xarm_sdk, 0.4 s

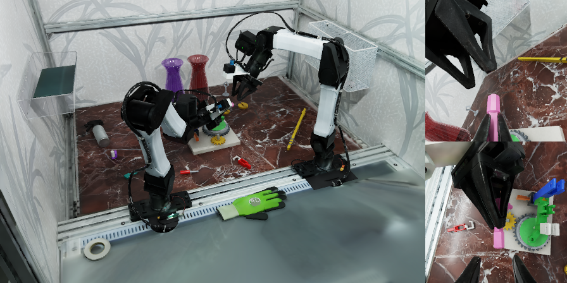R 239 -53 230, -9 56 -83, 98 17 1, 34. L 230 -2 190, 37 -93 -4, -67 -24 -70, 9. Camera -805 397 861, 76 -26 -60, -32 -95 0
right.set_servo_cartesian([239.1, -53.4, 229.5, 179.2, -34.3, 100.5])
right.set_gripper_position(308)
left.set_servo_cartesian([229.8, -2.2, 190.5, -93.0, -45.4, -156.2])
left.set_gripper_position(77)

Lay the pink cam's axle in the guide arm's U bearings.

right.set_servo_cartesian([238.9, -41.5, 214.4, 179.7, -35.3, 99.9])
right.set_gripper_position(305)
left.set_servo_cartesian([229.5, -2.4, 190.6, -93.0, -45.4, -156.2])
left.set_gripper_position(0)
